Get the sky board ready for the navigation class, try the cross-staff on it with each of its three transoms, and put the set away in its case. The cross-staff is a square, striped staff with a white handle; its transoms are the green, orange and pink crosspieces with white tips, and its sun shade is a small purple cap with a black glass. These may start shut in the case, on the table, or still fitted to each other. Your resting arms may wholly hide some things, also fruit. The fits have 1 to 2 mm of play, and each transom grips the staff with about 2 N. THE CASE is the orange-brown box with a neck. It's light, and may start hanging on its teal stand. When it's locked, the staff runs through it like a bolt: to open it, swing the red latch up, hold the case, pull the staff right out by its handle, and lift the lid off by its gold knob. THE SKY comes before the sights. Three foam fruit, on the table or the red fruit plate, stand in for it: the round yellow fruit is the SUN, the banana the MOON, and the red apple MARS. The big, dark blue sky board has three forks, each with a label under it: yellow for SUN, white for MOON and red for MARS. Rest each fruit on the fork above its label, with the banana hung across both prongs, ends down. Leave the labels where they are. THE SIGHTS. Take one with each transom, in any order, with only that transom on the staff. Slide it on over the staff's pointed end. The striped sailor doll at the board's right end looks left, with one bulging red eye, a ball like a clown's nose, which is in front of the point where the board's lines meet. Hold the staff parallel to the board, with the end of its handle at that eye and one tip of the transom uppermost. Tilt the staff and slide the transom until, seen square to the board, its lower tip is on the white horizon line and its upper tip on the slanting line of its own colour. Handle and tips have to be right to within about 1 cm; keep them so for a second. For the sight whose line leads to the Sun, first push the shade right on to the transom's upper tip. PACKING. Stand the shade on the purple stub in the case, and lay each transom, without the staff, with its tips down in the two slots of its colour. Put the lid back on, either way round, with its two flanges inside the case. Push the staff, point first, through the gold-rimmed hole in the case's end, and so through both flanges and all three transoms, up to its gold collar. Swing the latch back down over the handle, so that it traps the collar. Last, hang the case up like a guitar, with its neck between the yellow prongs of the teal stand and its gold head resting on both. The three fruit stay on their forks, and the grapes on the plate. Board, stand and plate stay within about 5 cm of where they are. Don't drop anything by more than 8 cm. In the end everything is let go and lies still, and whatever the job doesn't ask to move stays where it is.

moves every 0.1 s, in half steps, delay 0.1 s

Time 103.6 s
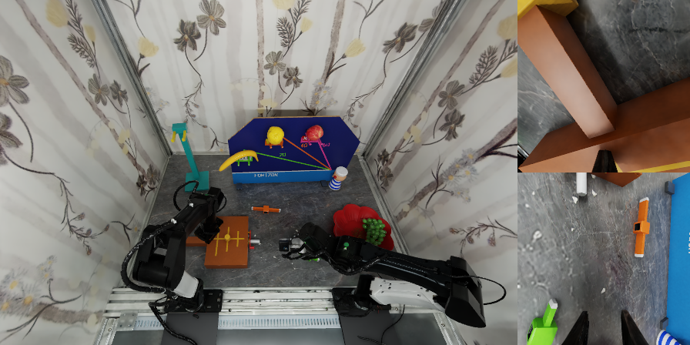C551 R540697331466578553498443582027 L455712336493599489548513587000

R421534486498488521500 L494558493
R412526487499488528500 L494558493
R412520487499488528500 L494558493
R410520488498488530500 L494558493
